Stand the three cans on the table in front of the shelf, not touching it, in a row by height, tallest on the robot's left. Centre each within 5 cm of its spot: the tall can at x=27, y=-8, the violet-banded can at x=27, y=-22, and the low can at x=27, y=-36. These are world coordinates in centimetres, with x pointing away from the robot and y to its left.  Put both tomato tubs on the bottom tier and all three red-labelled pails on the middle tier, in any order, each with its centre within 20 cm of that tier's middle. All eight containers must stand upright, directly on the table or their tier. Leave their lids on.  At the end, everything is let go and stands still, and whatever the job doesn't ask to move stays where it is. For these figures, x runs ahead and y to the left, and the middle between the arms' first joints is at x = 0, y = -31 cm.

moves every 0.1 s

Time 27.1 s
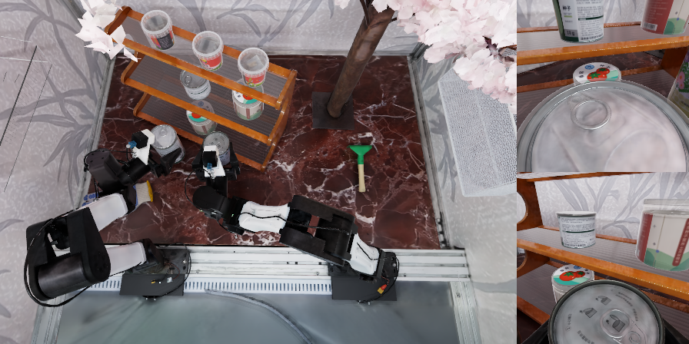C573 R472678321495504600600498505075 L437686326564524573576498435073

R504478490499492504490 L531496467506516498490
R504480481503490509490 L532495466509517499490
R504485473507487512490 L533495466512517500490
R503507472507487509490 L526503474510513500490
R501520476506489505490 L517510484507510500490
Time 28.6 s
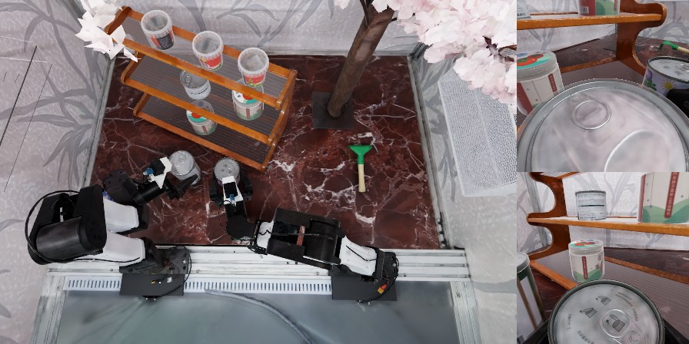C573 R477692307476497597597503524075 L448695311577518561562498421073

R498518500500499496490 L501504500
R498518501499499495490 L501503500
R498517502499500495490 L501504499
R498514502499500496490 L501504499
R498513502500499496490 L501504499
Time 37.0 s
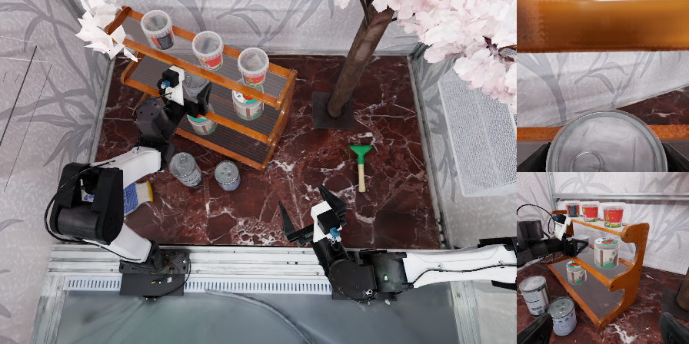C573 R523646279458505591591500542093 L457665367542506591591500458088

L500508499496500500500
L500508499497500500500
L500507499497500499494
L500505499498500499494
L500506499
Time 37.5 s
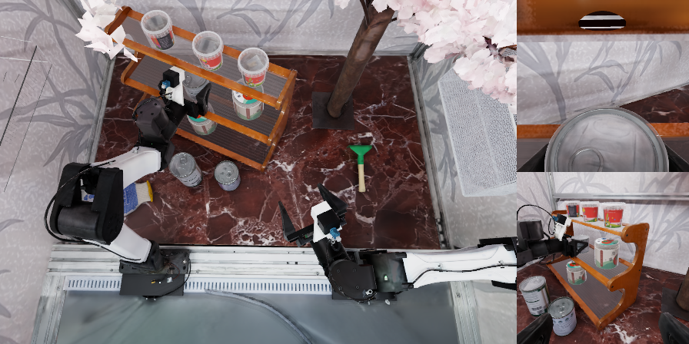C573 R523646279458505591591500542093 L457666367542507591591499458083

L500505499
L500504499
L500503499
L500502499499500500460
L499502499499500500460
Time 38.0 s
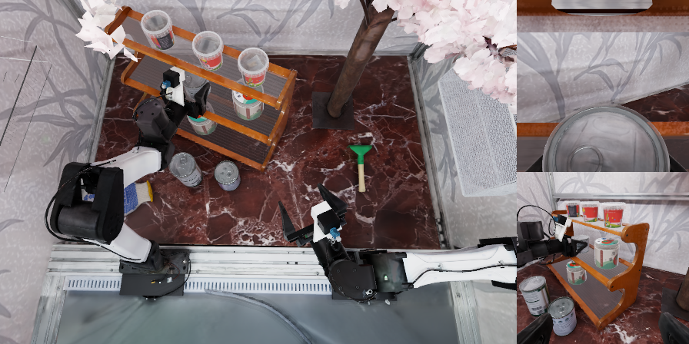C573 R523646279458505591591500542093 L457666367542507591591498458072

L499502499499500500460
L499502499499500500460
L500502499499500500460
L499490498500500500490
L498477497
L498477497
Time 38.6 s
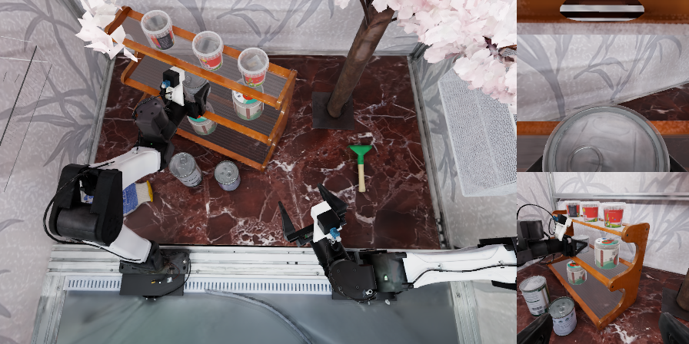C573 R523646279458505591591500542093 L457666366542510590591498458072

L499478498
L499479501
L499479502504500500490
L499478502504500500490
L499479502504500500490
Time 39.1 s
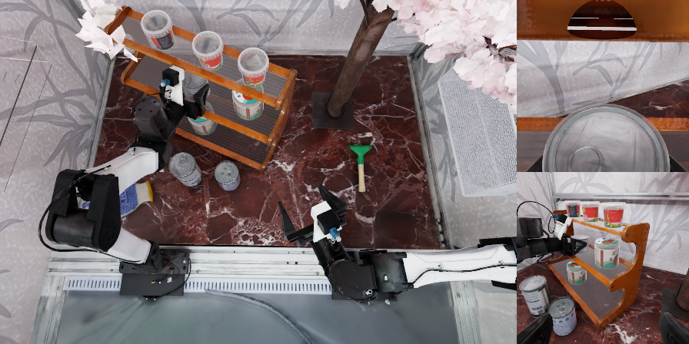C573 R523646279458505591591500542093 L457666366542513590591497458072

L499479502505500500490
L500482502505500499490
L500487501504500500490
L500493500
L500495500
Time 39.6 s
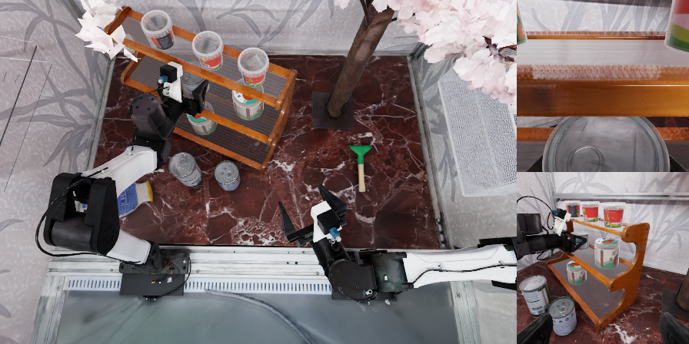C573 R523646279458505591591500542093 L457662366542510590591498458072

L500496500
L500497500
L500497500
L500497500
L500498500
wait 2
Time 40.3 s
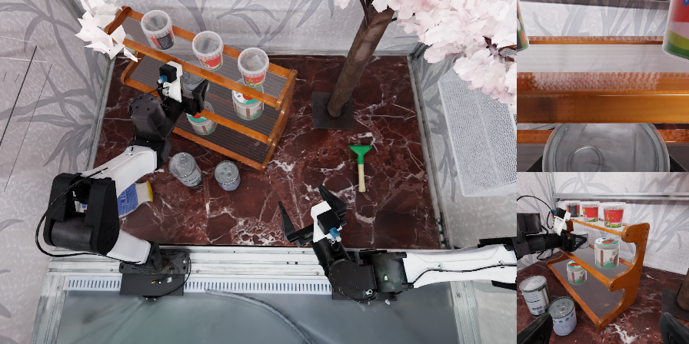C573 R523646279458505591591500542093 L457661366542509590591498458072

hold
hold
hold
L496502493
L492503486498500500490
L489504477
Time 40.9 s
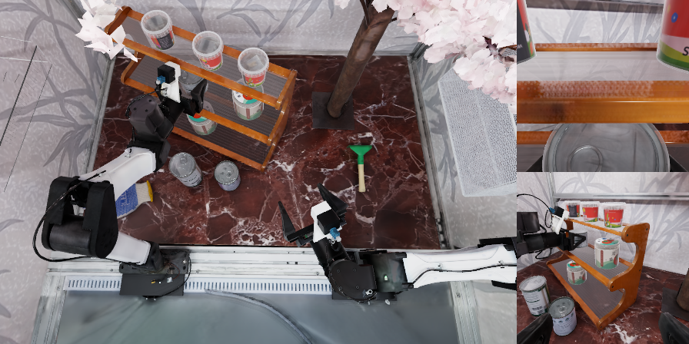C573 R523646279458505591591500542093 L456659364541507591591498459072

L487506472498501500490
L487513465496502501490
L486519461495502501490
L490519467495502501490
L489519467494502501490
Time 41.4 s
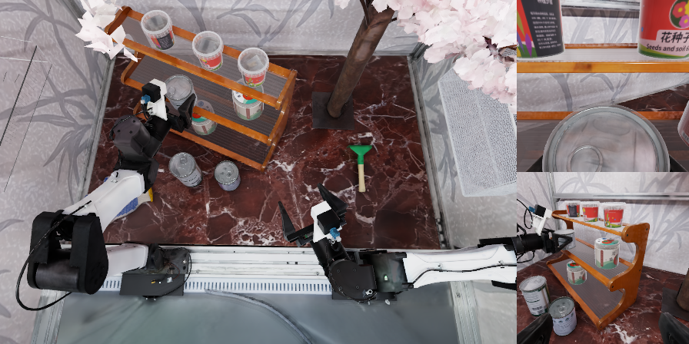C573 R523646279458505591591500542093 L450657351541506591591499459072

L488522465493502501490
L489524468493502501490
L492525465492501501490
L494526462491501501490
L496526469491500501490
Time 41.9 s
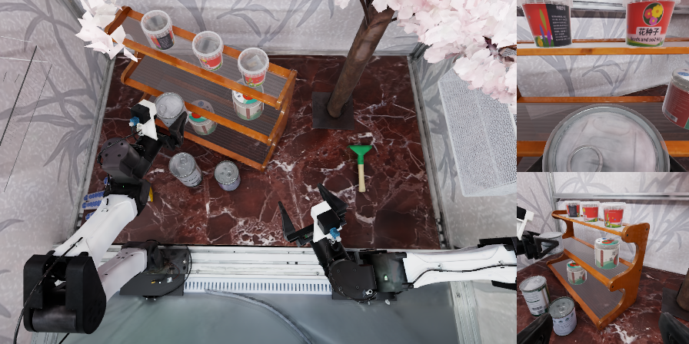C573 R523646279458505591591500542093 L445657338540505591592500460072

L510523475492499501490
L525524480492499500490
L523528484491499500490
L522523485493497499490
L521518487496494498490
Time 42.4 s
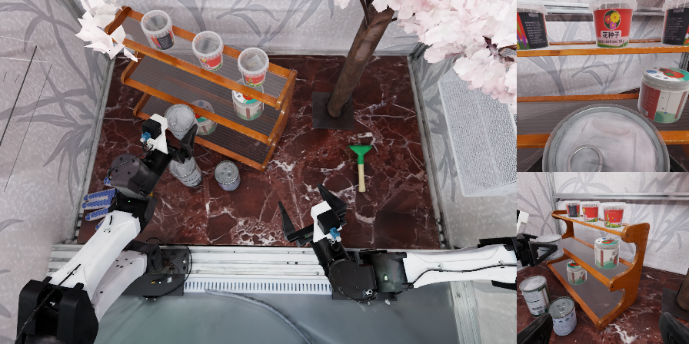C573 R523646279458505591591500542093 L454657329542504591591500458072

L529516483498495497490
L530518483498496497490
L526519486498494497490
L526522487498494497490
L516522492497494498490
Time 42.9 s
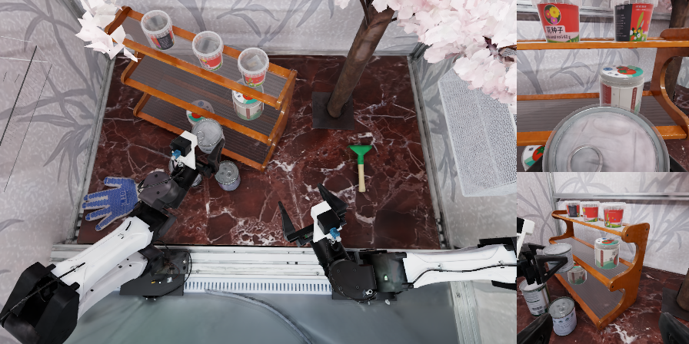C573 R523646279458505591591500542093 L471661321546502589589499454072

L515521492498494498490
L518518489499494498490
L528521484499497498490
L519519488498497498490
L517516490498495498490
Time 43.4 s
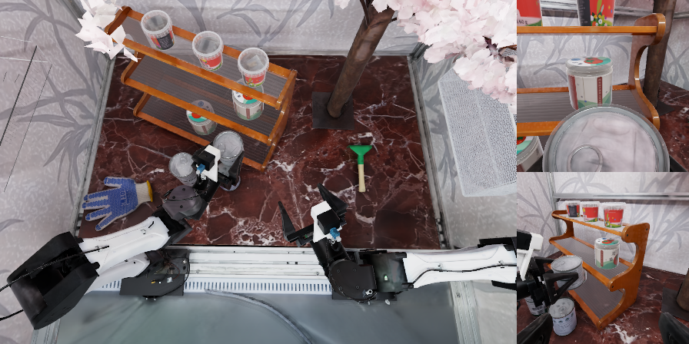C573 R523646279458505591591500542093 L483665315546501589589498454072

L521513490499495497490
L532514486499497497490
L524510491499497497490
L521510493500495497490
L522516493499494497490
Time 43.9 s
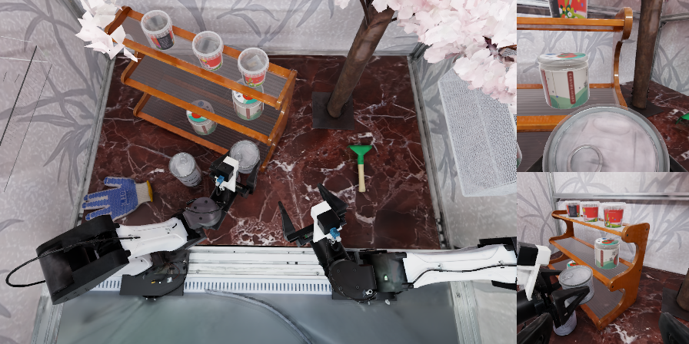C573 R523646279458505591591500542093 L494668309545499589589496455072

L529526490497494500490
L523524491497495501490
L518525495497492500490
L518531498497489501490
L523540498496488503490
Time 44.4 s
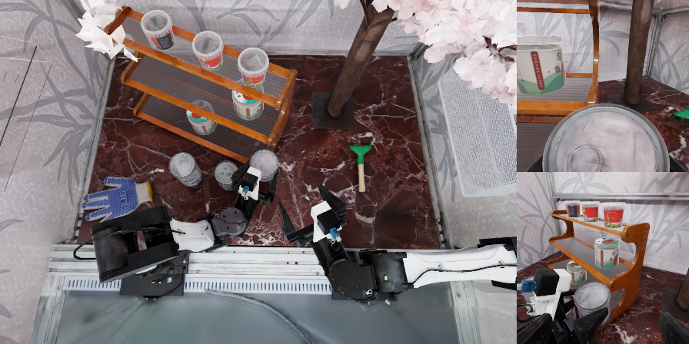C573 R523646279458505591591500542093 L507676306541500591591496459072

L517537498496490504490
L513537500497489503490
L513539502497488502490
L517546501496488503490
L512542500496490504490
